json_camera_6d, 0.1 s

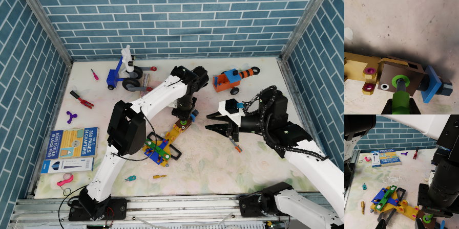R 119 24 669, -94 -2 34, 18 -88 45, 32. L 48 10 871, 3 51 86, 42 -79 45, 19. Camera 833, -1 -51 -86
{"right": {"position": [0.119, 0.024, 0.669], "rotation": [-0.292, -0.482, -0.826, 0.181, -0.876, 0.447], "gripper": 0.032}, "left": {"position": [0.048, 0.010, 0.871], "rotation": [-0.908, -0.348, 0.235, 0.419, -0.787, 0.452], "gripper": 0.019}}

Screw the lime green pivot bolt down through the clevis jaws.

{"right": {"position": [0.119, 0.024, 0.669], "rotation": [-0.293, -0.482, -0.826, 0.181, -0.876, 0.448], "gripper": 0.032}, "left": {"position": [0.048, 0.011, 0.869], "rotation": [-0.907, -0.344, 0.244, 0.421, -0.783, 0.458], "gripper": 0.005}}
